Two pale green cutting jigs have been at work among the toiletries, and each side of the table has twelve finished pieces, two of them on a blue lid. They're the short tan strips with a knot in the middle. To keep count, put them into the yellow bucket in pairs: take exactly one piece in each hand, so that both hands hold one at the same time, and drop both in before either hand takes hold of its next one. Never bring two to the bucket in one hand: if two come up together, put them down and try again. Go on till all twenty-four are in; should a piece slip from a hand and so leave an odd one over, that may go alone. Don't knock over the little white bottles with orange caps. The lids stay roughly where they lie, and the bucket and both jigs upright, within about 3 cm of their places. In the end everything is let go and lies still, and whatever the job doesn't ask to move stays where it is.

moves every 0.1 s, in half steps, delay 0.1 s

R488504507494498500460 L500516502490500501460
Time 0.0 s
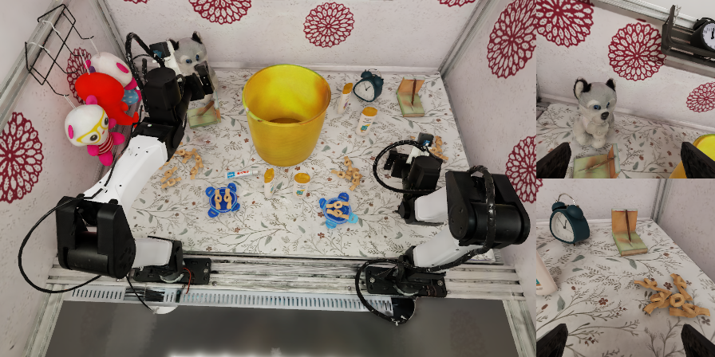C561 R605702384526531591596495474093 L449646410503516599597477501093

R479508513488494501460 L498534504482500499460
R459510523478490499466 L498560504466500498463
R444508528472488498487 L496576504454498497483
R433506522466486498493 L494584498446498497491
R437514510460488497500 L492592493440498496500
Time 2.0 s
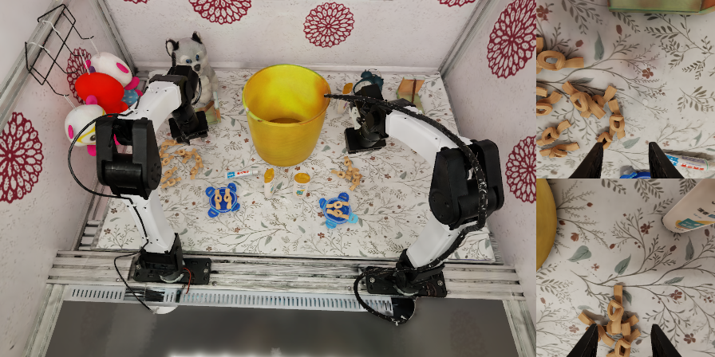C561 R564703385496597525599500515042 L444702391500600507596499528038

R498508462476500502500 L494502474484496499500
R498504474486502501500 L495500480488496499500
R499502482490502501500 L495500484490496501500
R499502486492502499500 L495500486490496501500
R501500488492502499500 L493500486492496501500
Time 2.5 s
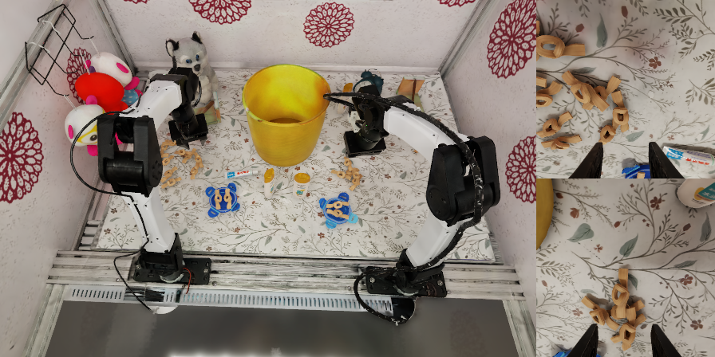C561 R564704381496598518599502515042 L444702390500600503596500528038

R499500490494502498500 L495500488492496501500
R500500494 L495502490494498500500
R500502496 L500500496
R498502498 L500500498
hold
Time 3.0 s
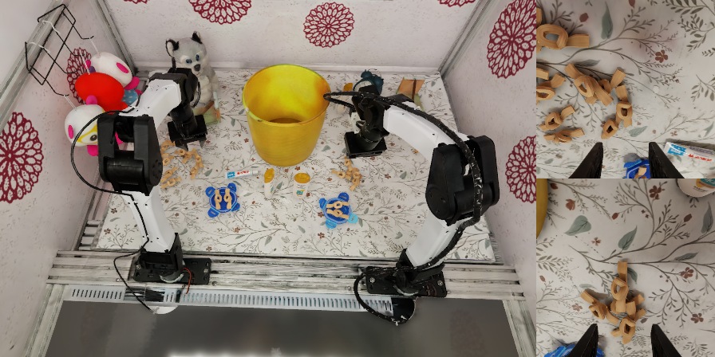C561 R564704380497599516599501514042 L444702388500600499596501529038

hold
hold
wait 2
R496516504 L500518498513488509500
R492534506 L502536494523478517500
R491550509500498502500 L499550490534468524500
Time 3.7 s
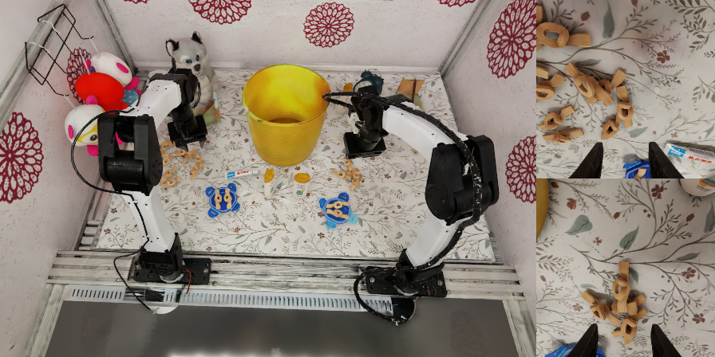C561 R563706381496599516599501514042 L443708385496600500593504535038

R490560505 L502542500546466527500
R494558504 L498530524543474521500
R495554508 L490526539535482514500
R495546510 L489522545527488508500
R495542508 L488528531518494505500
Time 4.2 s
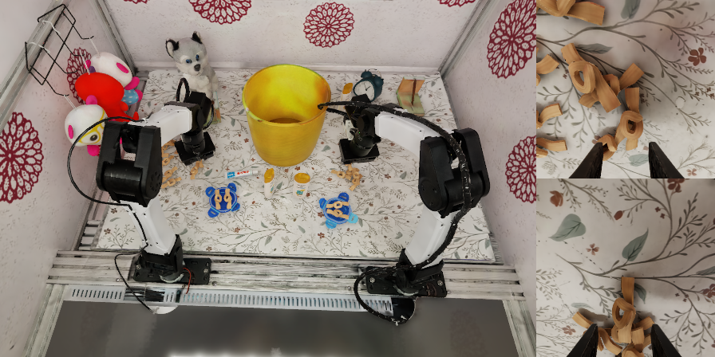C561 R562716382496599515599502514042 L444714386487598515588505547038

R496538506 L487534517510496505500
R496534504 L487538511504498506500
R498524500 L489526509504498506500
R500516498 L490516507504500506500
R500512496 L490510503504500506500
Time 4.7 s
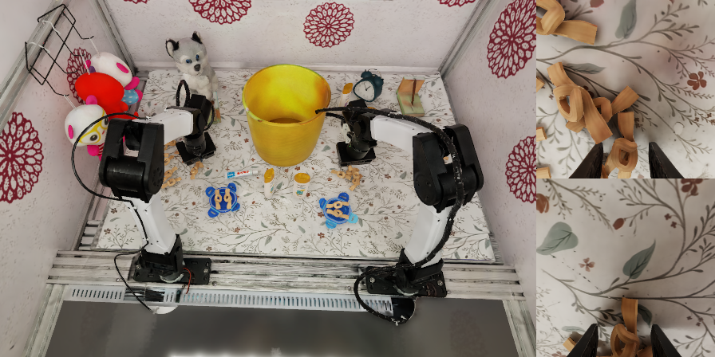C561 R561719383496599516599502515042 L444718388486598516588504548038

R502510494 L490508499
R501510492 L490508497
R501510490 L490508497
R501508492 L492506499
R500504496 L494502502
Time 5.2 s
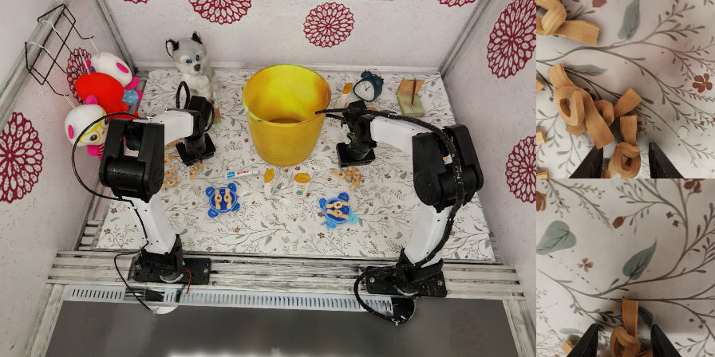C561 R562721383496599515599502515042 L443719387485597517588506548038

R500500500500498500471 L496500502502500502473
R500500500500498500471 L496500502502500502473
R500500500500498500484 L498500500500500500486
R500500500500500500493 L500500500500500500493
R500500500500500500494 L500500500500500500493
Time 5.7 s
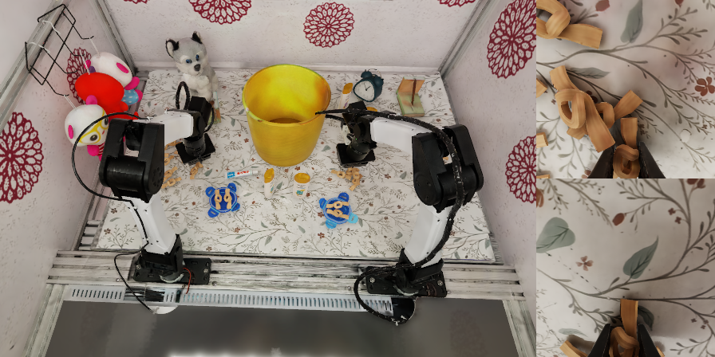C561 R561721383496599515599502515019 L443720387484597517587506548019

R500500500500498500494 L500500500500500500493
R502482496500500500504 L502480496
R502462494 L505462492
R505426488500500500490 L511426485
R505390486502500500504 L519392483
R505368488 L523374485
R505366488506500502500 L525376482
R507408484 L516418475
